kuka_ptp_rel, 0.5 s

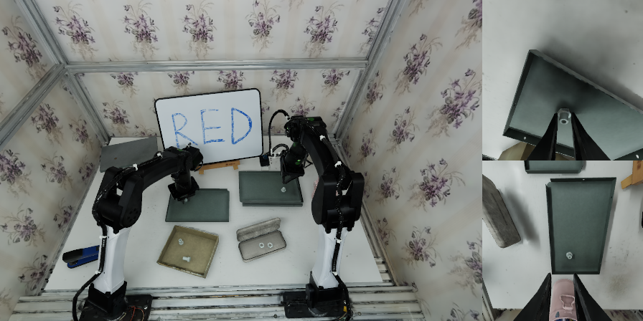R joints 4 117 111 -85 -11 -85, 378 -237 152, -1 21 -98, 100 0 -1, 28. L joints -26 127 99 -65 -3 -55, 370 139 25, -4 9 -100, 50 -86 -9, 16. Camera -146 -66 863, 65 -2 -76, -2 -100 0

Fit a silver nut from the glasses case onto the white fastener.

R: GRIP(28.2)
L: PTP_REL {A1 0.06, A2 0.11, A3 -0.24, A4 0.39, A5 -0.15, A6 57.82}
L: GRIP(11.3)
